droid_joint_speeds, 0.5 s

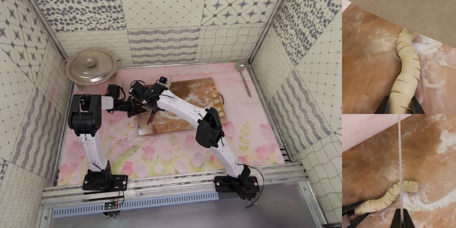R joints 56 135 133 -74 37 72, 366 62 141, 59 -17 -79, -33 -94 -5, 3. L joints -1 116 60 -11 57 62, 389 155 34, 21 -85 -48, -97 -25 1, 25. Camera -185 20 944, 51 -1 -86, 1 -100 2

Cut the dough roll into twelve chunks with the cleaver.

[0.00, 0.00, 0.00, 0.01, 0.01, 0.00, 1.00, 0.00, 0.00, 0.00, 0.00, 0.00, 0.00, 0.73]
